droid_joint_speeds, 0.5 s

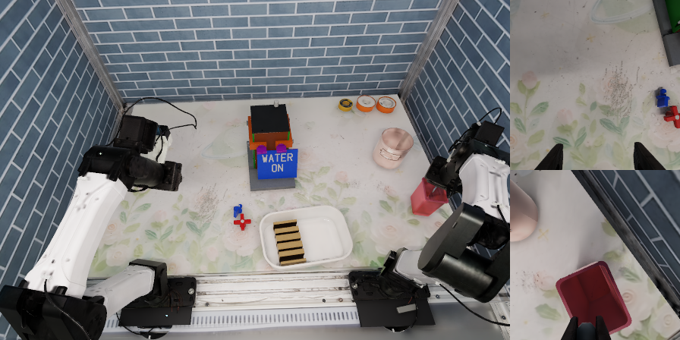R joints -34 71 55 -49 0 0, 237 -473 146, 34 -24 -91, -58 -82 0, 13. L joints -10 59 63 -65 0 0, 237 263 215, 46 -9 -89, -18 -98 1, 60. Camera -179 35 836, 57 0 -82, -3 -100 -2

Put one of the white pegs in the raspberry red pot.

[-0.05, 0.11, 0.08, 0.01, -0.01, -0.01, 1.00, 0.00, 0.00, 0.00, 0.00, 0.00, 0.00, 0.35]
